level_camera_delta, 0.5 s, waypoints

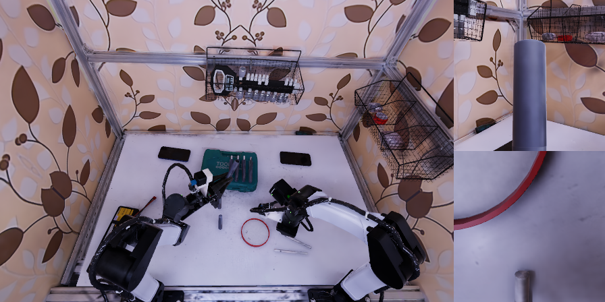R 237 861 335, 0 100 1, 44 -1 90, 23. L 19 655 422, 81 -26 53, 55 -1 -84, 13. Camera 909, 2 77 63, 100 -3 0

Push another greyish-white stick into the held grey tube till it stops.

R500530498498501499501 L500500500500500500487
